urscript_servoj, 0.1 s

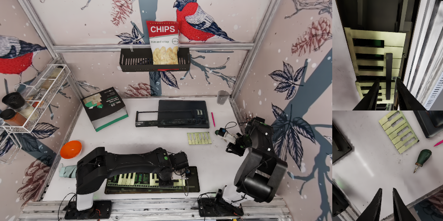R joints -30 85 61 -65 -20 -86, 249 -385 112, 19 28 -94, 82 -57 0, 20. L joints -72 113 82 -55 2 16, 114 -58 54, 0 -7 -100, -100 -3 0, 32. Camera -131 -52 874, 65 -1 -76, -2 -100 0
servoj([-0.5275, 1.4867, 1.0728, -1.1274, -0.3544, -1.5010]) # right
rq_move(198) # right
servoj([-1.2522, 1.9660, 1.4355, -0.9584, 0.0402, 0.2796]) # left
rq_move(163) # left

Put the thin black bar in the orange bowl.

rq_move(199) # right
servoj([-1.2535, 1.9621, 1.4212, -0.9450, 0.0382, 0.2737]) # left
rq_move(165) # left
